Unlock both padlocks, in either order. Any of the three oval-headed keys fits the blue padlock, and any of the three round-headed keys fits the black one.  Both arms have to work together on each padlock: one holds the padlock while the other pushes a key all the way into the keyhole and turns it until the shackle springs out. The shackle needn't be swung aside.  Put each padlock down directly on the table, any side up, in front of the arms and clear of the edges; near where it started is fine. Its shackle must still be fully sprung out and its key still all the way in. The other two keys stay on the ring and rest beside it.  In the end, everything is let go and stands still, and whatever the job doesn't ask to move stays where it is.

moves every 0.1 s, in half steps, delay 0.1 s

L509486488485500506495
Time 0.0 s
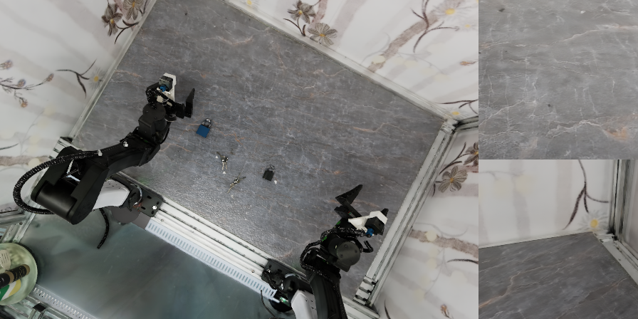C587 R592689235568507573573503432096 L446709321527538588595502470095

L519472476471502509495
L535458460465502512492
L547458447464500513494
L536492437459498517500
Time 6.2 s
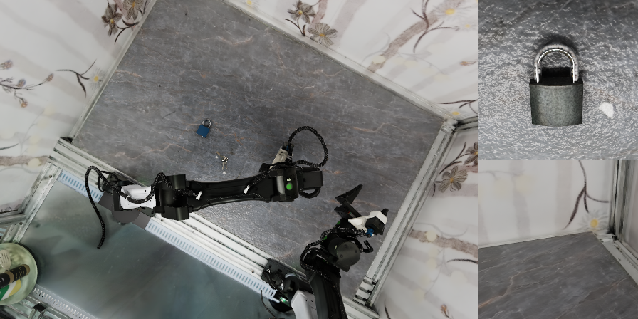C587 R592689235568507573573503432096 L521712247500600501593500463050

L497500504
hold
hold
hold
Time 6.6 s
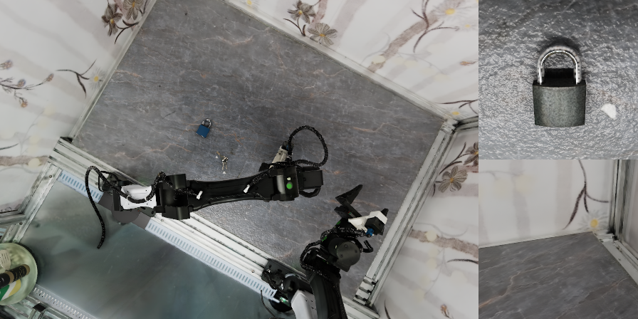C587 R592689235568507573573503432096 L520712247500600501593500463050

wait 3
L503522510
L508544519500498500500
L507544517
L507554512
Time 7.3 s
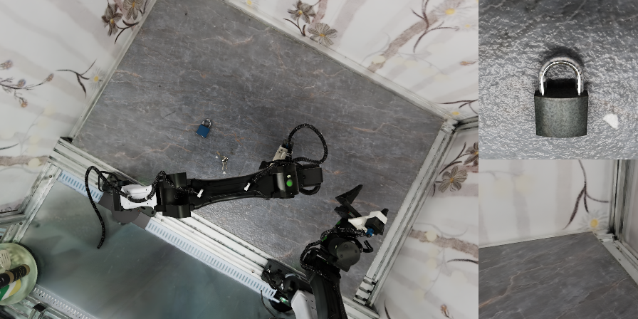C587 R592689235568507573573503432096 L520715250499600501593501464050

L508552507
L509546504
L509544504
L509540504
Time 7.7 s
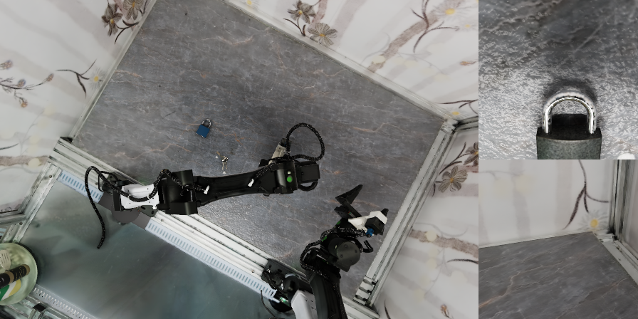C587 R592689235568507573573503432096 L520721250498600500593502463050

L508536502
L508532502
L505526502
L504526503
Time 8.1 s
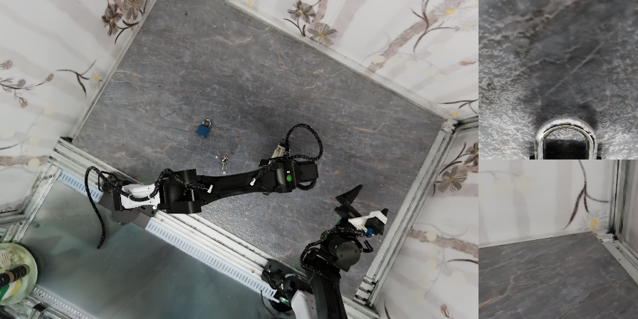C587 R592689235568507573573503432096 L521725250499600500593501463050

L501526502
L501528502
L503524501
L503520501
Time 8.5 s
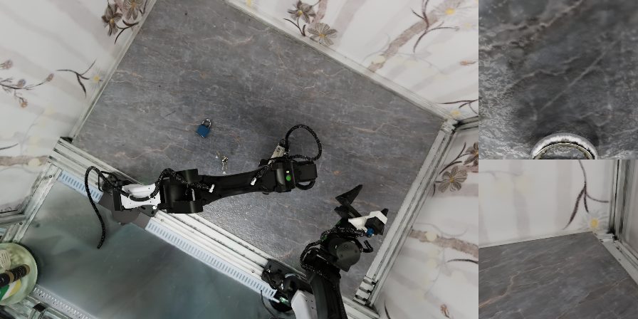C587 R592689235568507573573503432096 L521727251500600500593501463050

L501514502
L500512500
L498512501
L498508501
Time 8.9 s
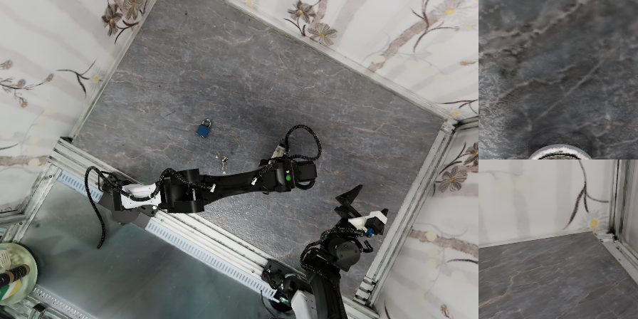C587 R592689235568507573573503432096 L521728251500600500593500463050

L501504502
hold
hold
hold
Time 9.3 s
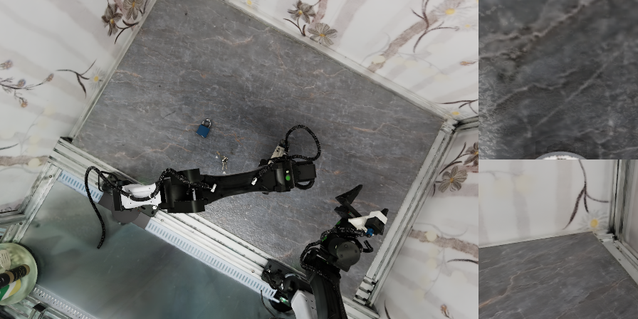C587 R592689235568507573573503432096 L522729251500600500593500463050

hold
R496492502496486493495 L498500501500500500469
R492486502490474485495 L500500500500500500469
R483482502487462480492 L500500500500500500485
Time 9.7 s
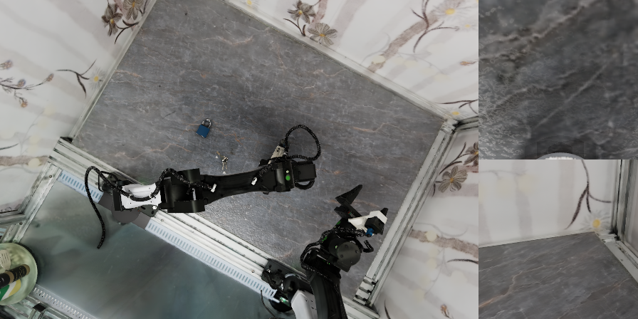C587 R592689235565507575575501434091 L522729251500600500593500463031

R470482507485454476494 L500500500500500500489
R452492512482448476492 L500500500500500500489
R444500514479446475494 L500500500500500500489
R435502515479446475492 L498470501496502488490
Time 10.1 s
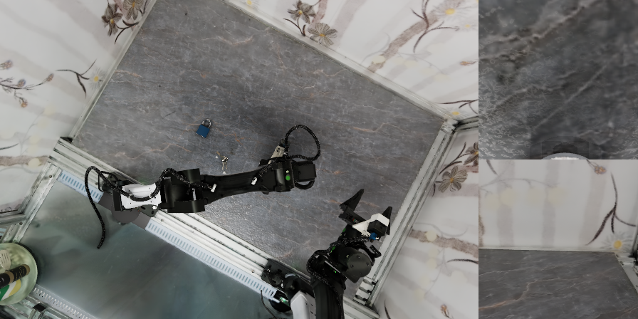C587 R590685235550504586586489450081 L522729251500600500593500463031

R433504511479446475495 L497440499495502478490
R444506510483458482500 L499438498494504476490
R446508509484462484494 L505410497493504470490
R443506508484462484494 L519384497491506459490
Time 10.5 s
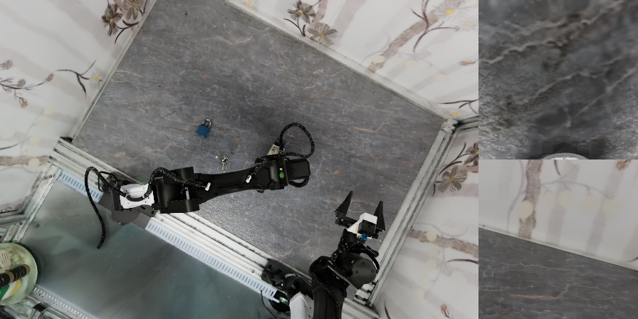C587 R582684236531507595593476471074 L518727251503600498593496463031

R451502506487466484500 L519380494491506459490
R449498507488466482495 L517370493492506456490
R446500509487464480495 L514372492492508456490
R450498509489468483500 L508390489493508463490
